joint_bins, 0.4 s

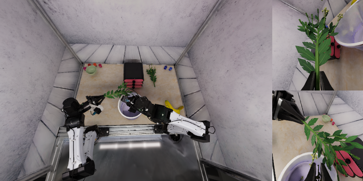R joints 68 73 77 -34 12 -11, 190 39 334, 54 69 -47, 84 -47 27, 7. L joints 14 40 38 -21 67 82, 226 206 286, 58 -80 -15, -47 -18 -86, 7. Camera 3 18 900, 40 -8 -91, -5 -100 6

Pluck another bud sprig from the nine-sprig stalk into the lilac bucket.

133 109 90 147 134 139 15 128 128 129 127 126 129 0
